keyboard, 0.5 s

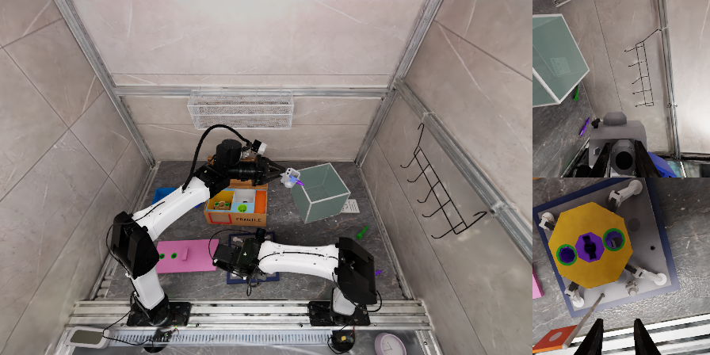R -35 782 262, 2 95 32, 97 6 -24, 27. L 51 544 485, 96 21 16, 24 -95 -20, 20. Camera 905, 1 76 65, 100 -1 0

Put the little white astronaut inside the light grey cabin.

R> d2 f31 w5 L> x20
